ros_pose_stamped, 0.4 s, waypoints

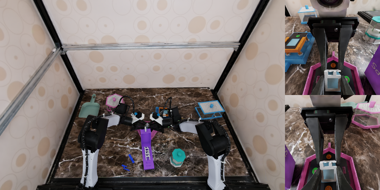R 381 5 69, 7 92 -39, 100 -7 -1, 25. L 383 39 69, -6 -94 -34, -100 6 -1, 25. Camera -109 38 907, 67 2 -74, 2 -100 -1
right_pose: {position: {x: 0.3812, y: 0.0053, z: 0.0686}, orientation: {x: -0.612, y: -0.565, z: -0.403, w: 0.378}}
right_gripper: {position: 0.0249}
left_pose: {position: {x: 0.3830, y: 0.0389, z: 0.0693}, orientation: {x: 0.558, y: -0.598, z: 0.396, w: 0.417}}
left_gripper: {position: 0.0249}

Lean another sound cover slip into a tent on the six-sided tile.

right_pose: {position: {x: 0.3804, y: 0.0064, z: 0.0652}, orientation: {x: -0.611, y: -0.566, z: -0.403, w: 0.379}}
right_gripper: {position: 0.0217}
left_pose: {position: {x: 0.3819, y: 0.0379, z: 0.0656}, orientation: {x: 0.558, y: -0.597, z: 0.396, w: 0.418}}
left_gripper: {position: 0.0209}
